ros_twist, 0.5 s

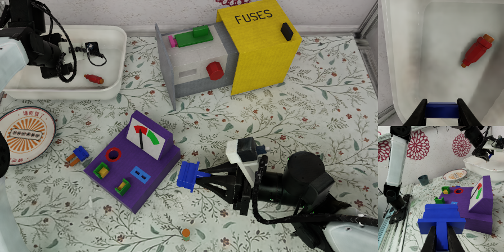R 203 -28 163, 19 98 -10, 94 -21 -28, 12. L 563 336 97, 56 -1 -83, -82 -18 -55, 35. Camera 15 5 708, 49 -1 -87, -1 -100 0

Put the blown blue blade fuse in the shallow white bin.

right_twist: {linear: {x: 0.000, y: 0.000, z: 0.000}, angular: {x: 0.00, y: 0.00, z: 0.00}}
right_gripper: {position: 0.000}
left_twist: {linear: {x: 0.043, y: 0.024, z: -0.057}, angular: {x: 0.08, y: 0.01, z: -0.04}}
left_gripper: {position: 0.000}
